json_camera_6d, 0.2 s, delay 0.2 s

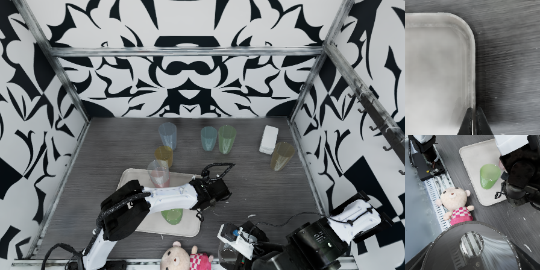R 76 304 591, -65 21 73, 41 -71 58, 81. L 0 272 931, 0 25 97, 99 11 -3, 4. Camera 919, 1 -63 -78
{"right": {"position": [0.076, 0.304, 0.591], "rotation": [-0.637, -0.674, -0.375, 0.409, -0.708, 0.576], "gripper": 0.081}, "left": {"position": [0.000, 0.272, 0.931], "rotation": [0.116, -0.962, 0.248, 0.993, 0.112, -0.028], "gripper": 0.004}}

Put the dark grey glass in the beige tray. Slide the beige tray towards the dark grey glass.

{"right": {"position": [0.076, 0.305, 0.592], "rotation": [-0.640, -0.670, -0.375, 0.410, -0.711, 0.571], "gripper": 0.060}, "left": {"position": [0.071, 0.258, 0.934], "rotation": [0.014, -0.973, 0.232, 1.000, 0.019, 0.023], "gripper": 0.000}}
